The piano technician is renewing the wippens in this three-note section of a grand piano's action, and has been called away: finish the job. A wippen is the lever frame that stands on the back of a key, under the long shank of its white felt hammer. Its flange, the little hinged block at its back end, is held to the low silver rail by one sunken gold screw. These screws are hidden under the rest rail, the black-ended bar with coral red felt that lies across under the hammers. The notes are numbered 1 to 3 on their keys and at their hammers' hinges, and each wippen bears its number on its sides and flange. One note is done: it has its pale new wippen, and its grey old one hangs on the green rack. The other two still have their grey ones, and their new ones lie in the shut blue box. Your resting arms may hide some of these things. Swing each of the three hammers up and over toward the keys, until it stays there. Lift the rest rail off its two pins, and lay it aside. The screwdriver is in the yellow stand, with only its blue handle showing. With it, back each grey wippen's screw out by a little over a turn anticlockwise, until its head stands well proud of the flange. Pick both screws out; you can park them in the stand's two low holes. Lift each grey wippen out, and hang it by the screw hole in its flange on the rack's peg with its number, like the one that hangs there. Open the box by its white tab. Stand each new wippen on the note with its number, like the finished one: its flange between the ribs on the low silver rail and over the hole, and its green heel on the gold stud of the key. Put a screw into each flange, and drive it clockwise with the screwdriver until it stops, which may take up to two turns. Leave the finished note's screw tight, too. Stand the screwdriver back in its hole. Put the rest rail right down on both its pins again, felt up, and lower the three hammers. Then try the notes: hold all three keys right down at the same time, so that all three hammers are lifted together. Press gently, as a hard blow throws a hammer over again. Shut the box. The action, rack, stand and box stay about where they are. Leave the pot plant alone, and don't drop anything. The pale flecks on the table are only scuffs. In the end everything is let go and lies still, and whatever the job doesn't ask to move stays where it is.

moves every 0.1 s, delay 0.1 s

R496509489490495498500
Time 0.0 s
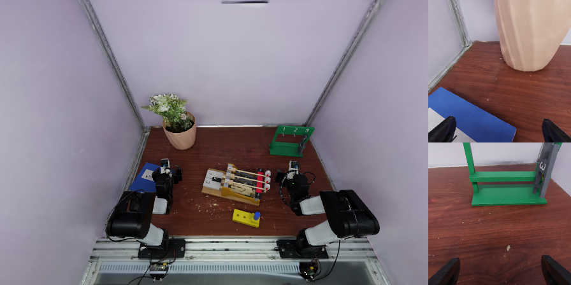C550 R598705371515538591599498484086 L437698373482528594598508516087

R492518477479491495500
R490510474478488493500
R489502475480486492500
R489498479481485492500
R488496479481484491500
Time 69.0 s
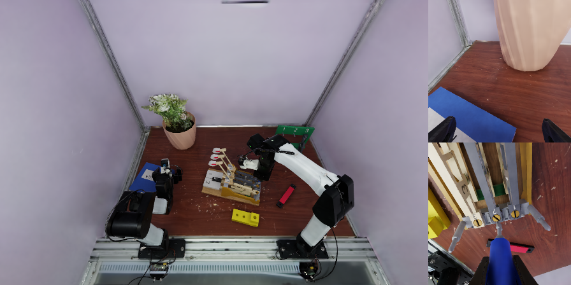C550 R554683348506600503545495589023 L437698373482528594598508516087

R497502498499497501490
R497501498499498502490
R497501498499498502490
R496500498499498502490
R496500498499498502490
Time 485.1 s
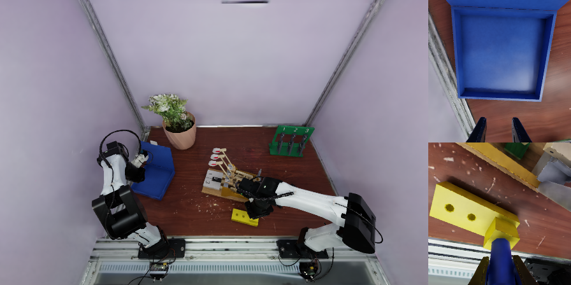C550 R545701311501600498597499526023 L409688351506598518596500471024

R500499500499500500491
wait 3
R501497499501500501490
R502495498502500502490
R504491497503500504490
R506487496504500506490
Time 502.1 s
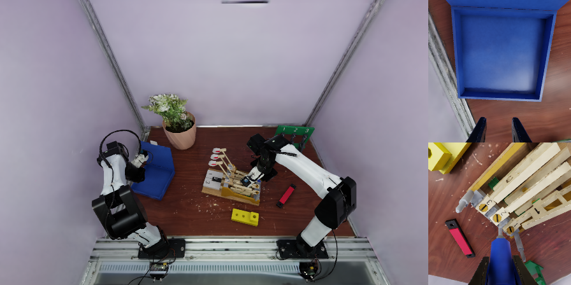C550 R552682347502600505443497582023 L410688351506598518596500471024

R503509497497495498490
R503509497497497498490
R503509497497498498490
R503508497497499498490
R503509497497499498490
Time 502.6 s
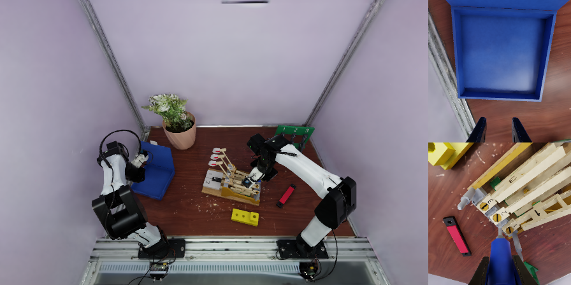C550 R552682347502600505439498579023 L410688351506598518596500471024

R502508498497500498490
R501506499
R500504500
R500502500
hold
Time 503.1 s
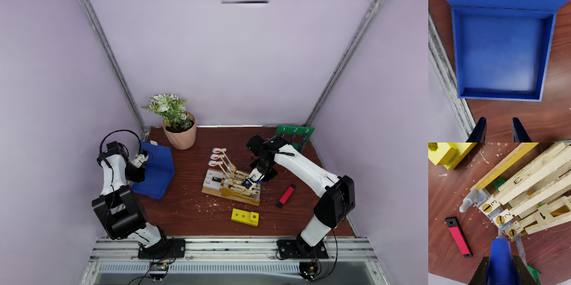C550 R553684346504600502438500579023 L410688351506598518596500471024

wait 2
R500500500
R500500501
R499501501
R499502501
R499503501499500500490
R499503501
R499504502
R500504502498500499490
R500505503
R501505503
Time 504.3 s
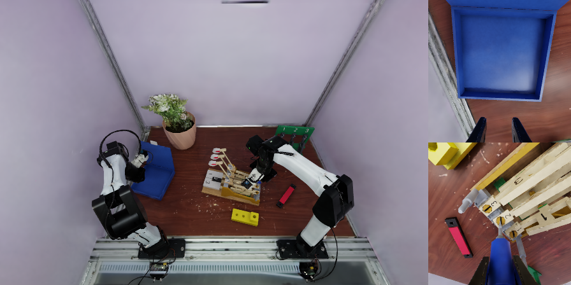C550 R553684347505600501439502579023 L410688351506598518596500471024

R502505503499501500490
R502506504
R502506503
R501506503
R501506503
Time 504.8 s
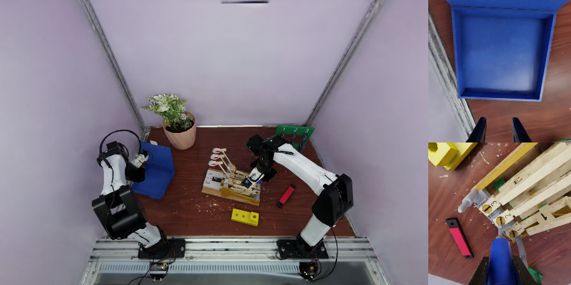C550 R553684347504600500439502580023 L410688351506598518596500471024

R501506503
R501506503
R501506503
R501506503
R501506503
R501506503
R501506503
R501506503
R501506503
R501506503
R502505503
R503505503500501499490
R503504504
R504504504
R504504504
R504504504
R504504504
R504504504
R503504504
R503504504
R503504504
R503504504
R503504504
R503504504
R503504504
R503504504
R503504503
R503503503
R503502503
R503501503501501499490
R504500503
R503499502502500499490
R501498501
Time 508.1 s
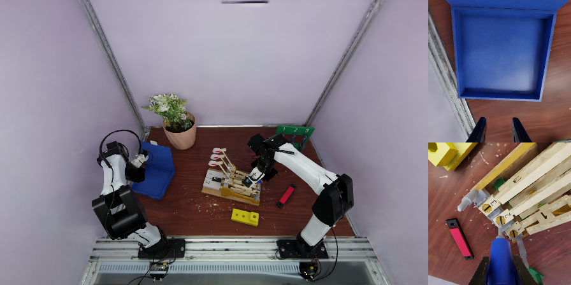C550 R554684347503600499440502580023 L410688351506598518596500471024

R499497499503499499490
R498496498503498500490
R497496498503498500490
R496495498503498500490
R496495498503498500490
R497495498503498500490
R497495498503498501490
R497495498
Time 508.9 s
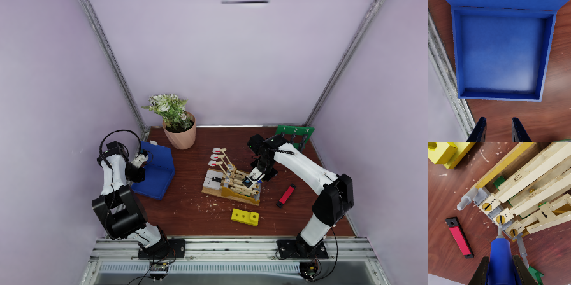C550 R554684347504600500440502580023 L410688351506598518596500471024

R497496498
R497495498
R497496498
R497496499
R497496499
R498496500
R498497499
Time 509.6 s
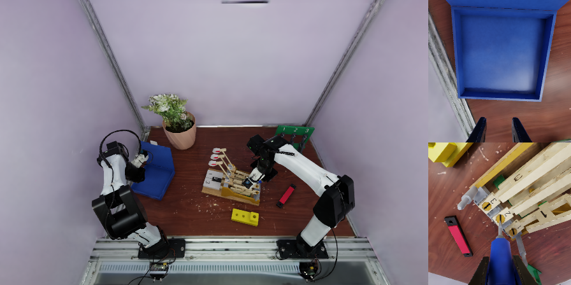C550 R554684347504600503439501579023 L410688351506598518596500471024

R498498499
R498499499
hold
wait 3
R498500499499499500490
R498500499
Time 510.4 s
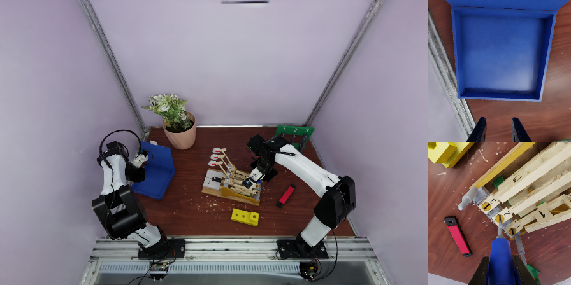C550 R553683347503600503438500579023 L410688351506598518596500471024

R498501499499498500490
R498501499499497499490
R498501499499497499490
R498502499499497499490
R498502500
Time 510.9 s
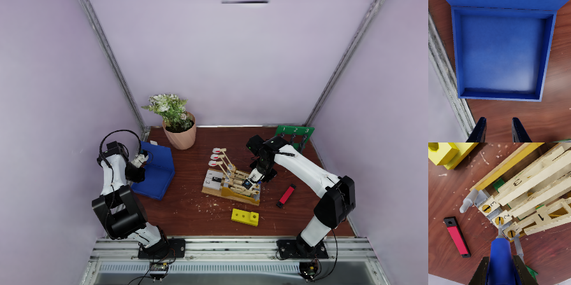C550 R552683346503600503436500577023 L410688351506598518596500471024

R499502500
R499503501
R500503501
R500502501
R500502501
R500502501
R500502501
R500502501
R500502501
R500502500
hold
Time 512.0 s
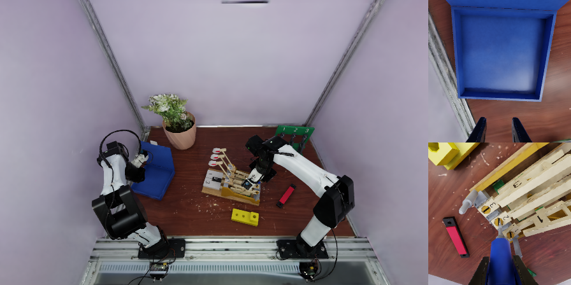C550 R552684346503600503435500576023 L410688351506598518596500471024

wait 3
R502500500
R503501500
R503502500499500499490
R503503501
R502504501
R502505501498501499490
R502503501
R502502501
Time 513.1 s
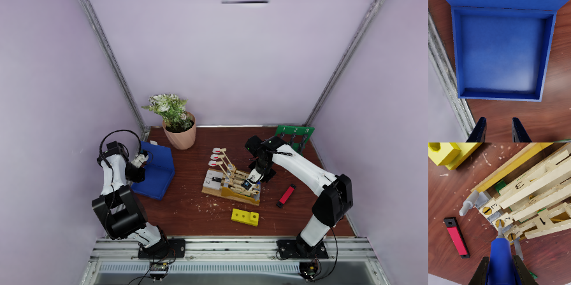C550 R552685346504600501435502576023 L410688351506598518596500471024

R502501501
R502500501
R502500501
R502500501
hold
R502501501
R503501502
R504501502500502500490
R505501503
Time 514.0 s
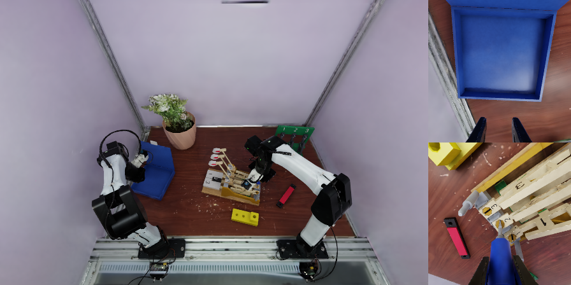C550 R552685346505600500435503576023 L410688351506598518596500471024

R505501503
R505502503
R504502502500502499490
R504502502
R504501502
